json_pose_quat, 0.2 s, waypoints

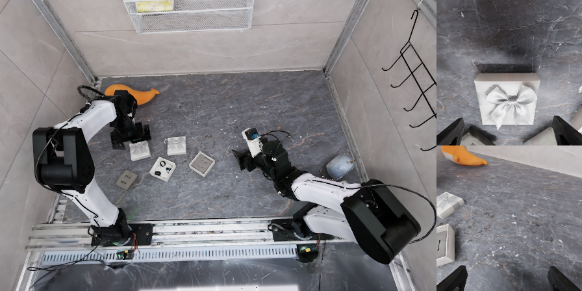R 279 -125 93, 75 50 -43, 55 -84 0, 83. L 327 289 56, 0 0 -100, 26 -96 0, 94. Camera -122 -36 829, 49 1 -87, -3 -100 -2
{"right": {"position": [0.279, -0.125, 0.093], "rotation": [0.155, -0.810, -0.241, -0.511], "gripper": 0.083}, "left": {"position": [0.327, 0.289, 0.056], "rotation": [0.001, -0.991, -0.134, -0.002], "gripper": 0.094}}

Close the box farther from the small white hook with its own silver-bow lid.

{"right": {"rotation": [0.154, -0.812, -0.242, -0.509], "gripper": 0.085}, "left": {"position": [0.325, 0.289, 0.017], "rotation": [0.003, -0.991, -0.136, 0.004], "gripper": 0.089}}
